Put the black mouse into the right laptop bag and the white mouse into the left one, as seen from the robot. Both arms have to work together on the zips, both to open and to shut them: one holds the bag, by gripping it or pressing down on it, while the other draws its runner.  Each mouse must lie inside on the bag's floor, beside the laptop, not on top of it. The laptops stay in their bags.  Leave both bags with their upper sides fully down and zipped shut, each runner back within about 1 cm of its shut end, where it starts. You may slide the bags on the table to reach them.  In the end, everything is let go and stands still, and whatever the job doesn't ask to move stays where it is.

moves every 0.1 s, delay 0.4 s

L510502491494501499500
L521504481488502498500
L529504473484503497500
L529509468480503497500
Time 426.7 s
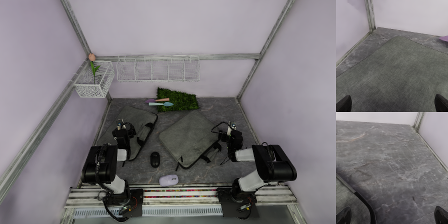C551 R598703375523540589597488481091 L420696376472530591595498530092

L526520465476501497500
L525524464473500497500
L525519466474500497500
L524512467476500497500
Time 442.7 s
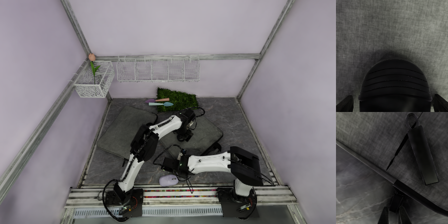C551 R507717313489595528594520472011 L519708366516598515576498435087

R524497479503478495492 L478548476487500514500
R527497478503478493493 L478547476487500514500
R531497482503480491493 L478548476487500514500
R535497486504481490493 L478548476487500514500
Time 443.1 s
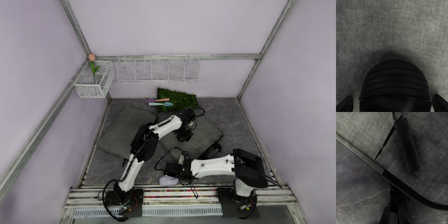C551 R510717310487593534596521479008 L519708366516598515576498435087

R539497494505482490493 L478548476487500514500
R544497501506482489493 L478547476487500514500
R545498511507479488493 L478547476487500514500
R545498519508477487493 L478548476487500514500
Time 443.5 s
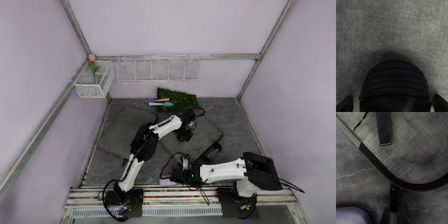C551 R518717305485593535598518497008 L519708366516598515576498435087

R544500523507475487493 L478548476487500514500
R541499525507473487493 L478548476487500514500
R537499525506470490493 L478548476487500514500
R535499524505468492493 L478547476487500514500
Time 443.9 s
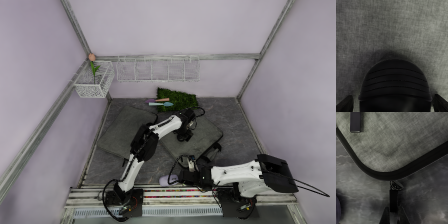C551 R528716304483592535598512515008 L519708366516598515576498435087

R532499522504468494493 L478547476487500514500
R529500519503468494493 L478548476487500514500
R526501516502468494493 L478548476487500514500
R525501516502468495493 L478548476487500514500
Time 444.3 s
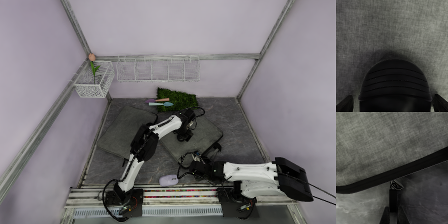C551 R540716312482592536594505535008 L519708366516598515576498435087

R524500515502472496493 L478548476487500514500
R523500515502477497493 L478547476487500514500
R523500514502482498493 L478547476487500514500
R525500516502487498493 L478548476486500514500
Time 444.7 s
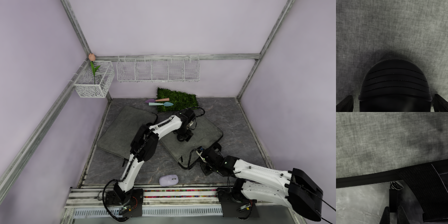C551 R550716320476592532583503555008 L519708366516598515576498435087

R526499518502490498493 L477548476486501514500
R526497520502492498493 L477548475486501514500
R525496520502493498493 L477548475486501514500
R526495521502494498493 L477548475486501514500
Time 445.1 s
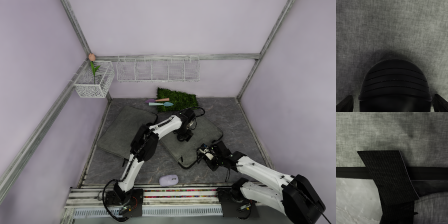C551 R558716326471592527573503569008 L520708366516598515576498435087

R527495521502494498493 L477548475486501514500
R528495522502495498493 L477548475486501514500
R528495522502496498493 L477548475486501514500
R529495523502497498493 L477548475486501514500
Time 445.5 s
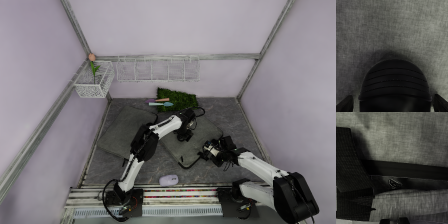C551 R565717332469592526569503572008 L520708367516598515576498435087

R530495524502497498493 L476548475486501514500
R531494524502498499493 L476548475486501514500
R532494524502498498493 L476548475486501514500
R532494524501498497493 L477547475486501514500
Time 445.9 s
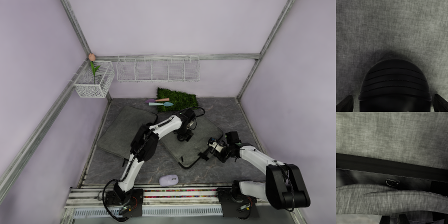C551 R572717338468592524565503576008 L520708367516597516576498435087

R532495525500498496493 L477547475486501514500
R534495525499498494493 L476547475486501514500
R537495526498497493493 L475548475486501515500
R540494527497496491493 L476548474486501514500
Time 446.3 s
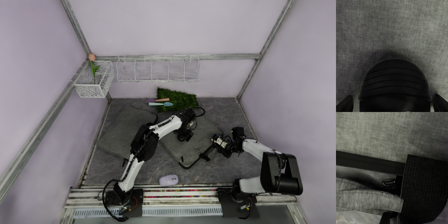C551 R580717344467592523563503577008 L520708367516597516576498435087

R539495526497489491493 L476548474486501514500
R536495523498482491493 L476547475486501514500
R532496520498476491493 L476546476486501514500
R529496518499473491493 L476546475486501514500
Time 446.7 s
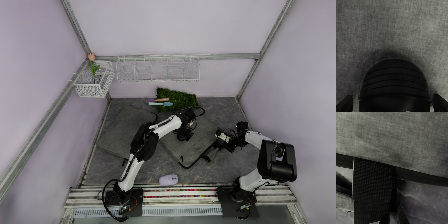C551 R588716353468592521561504579008 L520708367516597516576498435087

R526496519499471492493 L476547474486501514500
R524497520499471492493 L476548474486501514500
R520497522500472493493 L476547475486501514500
R515497520500474493493 L476546476486501514500
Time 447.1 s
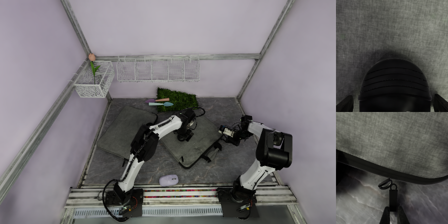C551 R597716361469594514549503587008 L520708367516597516576498435087

R511496517500478495493 L476546475486501514500
R507496514500484495493 L476547475486501514500
R505496512500489496493 L476548474486501514500
R504497510500492496493 L476547474486501514500
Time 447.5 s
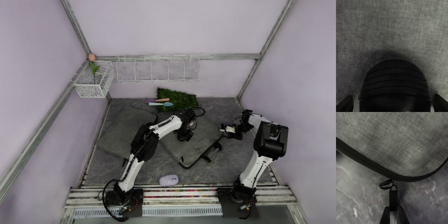C551 R603716369471595506524501597008 L520708367516597516576498435087

R503497511501493496493 L476547475486501514500
R502497511501494497493 L476546475486501514500
R501497512500495497493 L477546475486501514500
R501497512501496497493 L476547475486501514500
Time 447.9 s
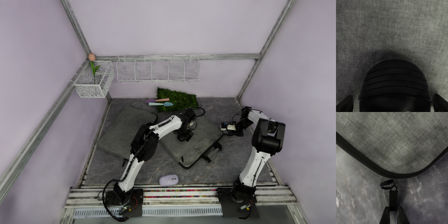C551 R604716374472596502511501599008 L520708367516597516576498435087

R500498509501496497493 L476547474486501514500
R500497506501497498493 L476548474486501515500
R500497505501498498493 L476546475486501514500
R500497505 L476547475486500514500
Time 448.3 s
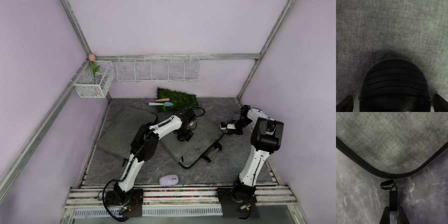C551 R605716376473596501507501600008 L520708367516597516576498435087

R500497505 L475548475486501515500
R500497505 L476547474486501514500
R500498505 L475547475486501514500
R500498504 L475547475486501514500
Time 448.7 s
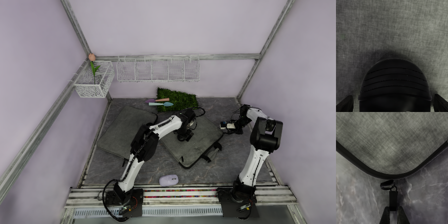C551 R605716377473596500505501600008 L520708367516597516576498435087

R500499503 L476546475486501514500
R500499502 L477546475486501514500
L477546475486501514500
L476547474486501514500
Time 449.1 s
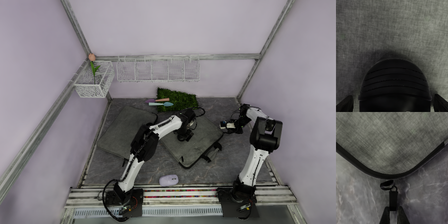C551 R605715377474597500505501600008 L520708367516597516576498435087

R502500501500500500527 L480538479489500512500
R504500501500500500527 L484529483491499509500
R502486500500501501521 L488519488494498507500
R498474494498501503500 L492511491496497505500
R493469487496505505500 L496503495499497503500
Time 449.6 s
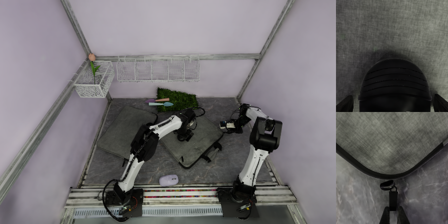C551 R605715378475597500504501600011 L520708367516597516576498435087

R489468481495509506500 L499494498501496500500
R486474476493517508500 L499495498501496501500
R485477477493523509500 L499495498501496501500
R484483477493528509500 L498496497501497501500
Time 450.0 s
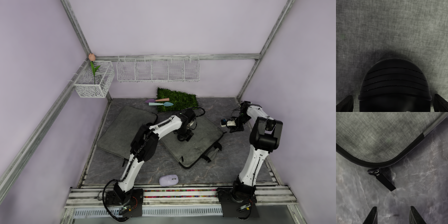C551 R607711382479598504503497600034 L520708367516597516576498435087

R482489475492530511500 L498496497
R480492476493532511500 L498496497
R480491480494532511500 L498495497
R480490482496532510500 L498496497
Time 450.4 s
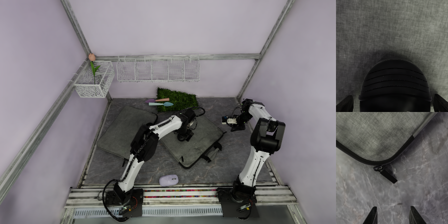C551 R606706379479598504516499599034 L520708367516597516577498436087

R480490484496532510500 L498496497
R479492484496532511500 L498496497
R479492485496533511500 L498496497
R480493485496533511500 L498495497
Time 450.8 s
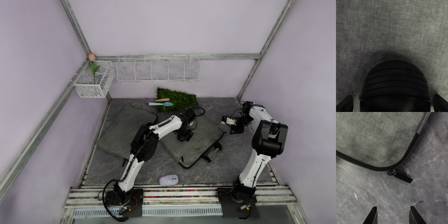C551 R604705374477597504542506590034 L520708367516597517577498436087

R480492485497532510500 L498496497
R480492485497532510500 L498496497
R480492485497532510500 L498496497
R481493485497532511500 L498496497
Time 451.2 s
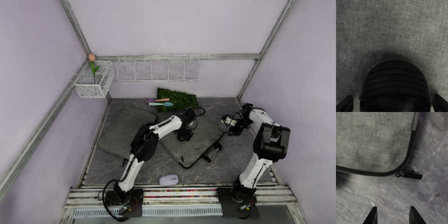C551 R600705370476597507566511575034 L520708367516597517577498436087

R481494485497533511500 L498496497
R481494485496532511500 L498496497
R481494486496532510500 L498496497
R482495486496532510500 L498496497
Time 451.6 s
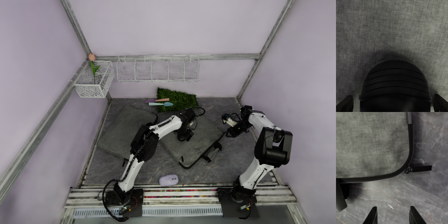C551 R597704366476597511584515553034 L520708367516597517577498436087

R483496485496532510500 L498496497
R483496484497533510500 L498495497
R483496484497533509500 L498496497
R479496478498533507500 L498496497
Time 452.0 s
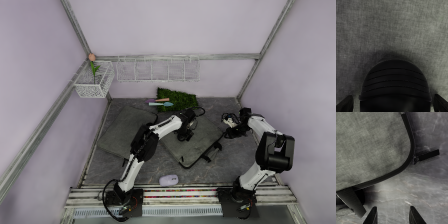C551 R593703362476596514595519526034 L520708367516597517577498436087

R476496473499533506500 L498496497
R473496467499533505500 L498496497
R474496467500534504500 L498496497
R477498471500533504500 L498495497
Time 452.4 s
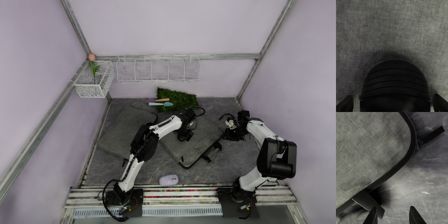C551 R589703358477596518597524498034 L520708367516597517577498436087

R482500474499531504500 L498496497
R487502478498528504500 L498496497
R493503485499521503500 L498495497
R495504486499518503500 L498496497
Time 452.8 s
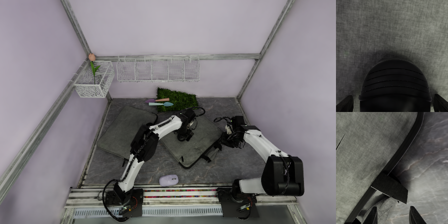C551 R580701349482595524593525473034 L520708367516597517577498436087

R495504486499516502500 L498496497
R494503485499514502500 L498496497
R495502486499513502500 L498496497
R497503486499512502500 L498496497
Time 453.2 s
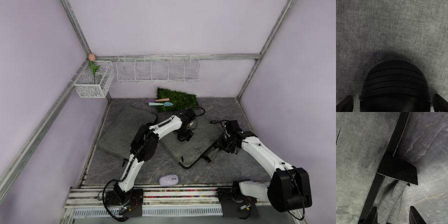C551 R575701344487595527585525454034 L520708367516597517577498436087

R498505485498511502500 L498496497
R497506483498511502500 L498496497
R498505484497510502500 L498496497
R500505487497508502500 L498496497
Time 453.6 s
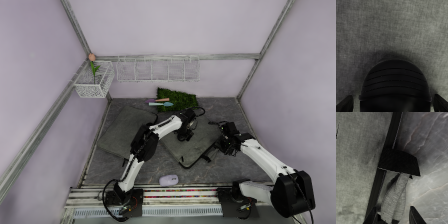C551 R573700342489595529580525446034 L520708367516597517577498436087

R503505489497506502500 L498496497
R503505490498504501500 L498496497
R503505491498503501500 L498496497
R503505491498503501500 L498496497
